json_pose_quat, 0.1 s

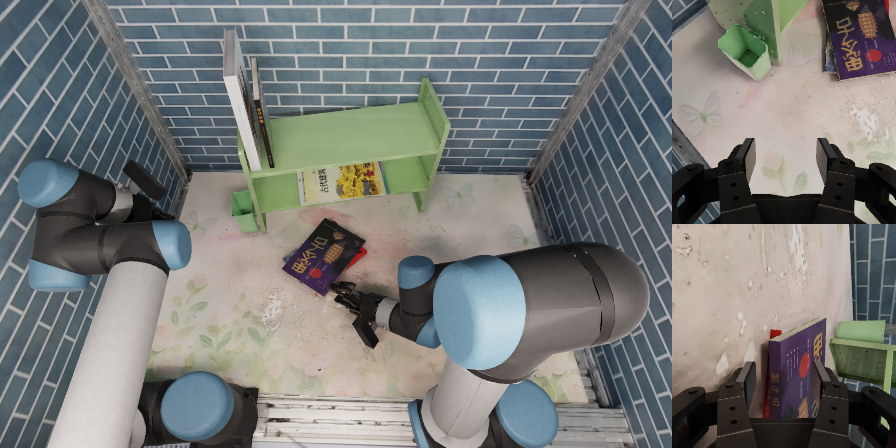R 298 50 46, 49 74 -46, 26 38 89, 43. L 338 400 306, 33 -26 -91, -67 -74 -3, 47. Camera -113 29 1000, 55 3 -83, 2 -100 -2
{"right": {"position": [0.298, 0.050, 0.046], "rotation": [0.146, 0.250, 0.818, 0.498], "gripper": 0.043}, "left": {"position": [0.338, 0.400, 0.306], "rotation": [0.061, 0.910, -0.355, 0.204], "gripper": 0.047}}

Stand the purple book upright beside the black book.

{"right": {"position": [0.301, 0.055, 0.047], "rotation": [0.148, 0.250, 0.818, 0.497]}}
